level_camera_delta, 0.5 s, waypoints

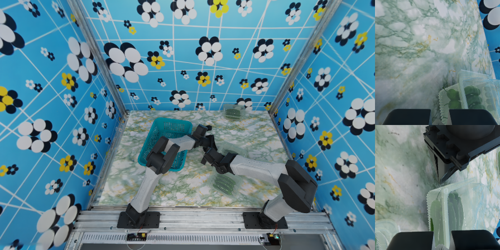R 230 802 391, 22 76 62, 41 -64 64, 0. L 181 857 488, 81 57 13, 57 -74 -34, 0. Camera 875, -1 77 64, 100 1 0

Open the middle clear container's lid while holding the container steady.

R519461524523497488500 L516492510503499498500
